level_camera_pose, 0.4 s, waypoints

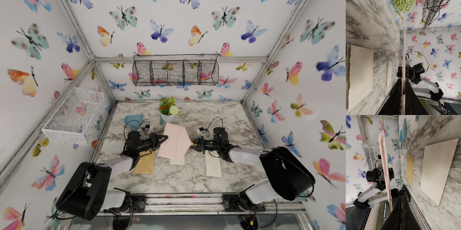R 94 670 322, -95 27 15, 27 96 -5, 0. L -44 632 347, 88 16 44, 18 -98 0, 5. Camera 796, 0 77 63, 100 0 0
R523668330405527515527596495000 L489658337588516544518402500005

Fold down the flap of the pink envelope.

R518652332405527516527596495000 L489658337588516544518402500000
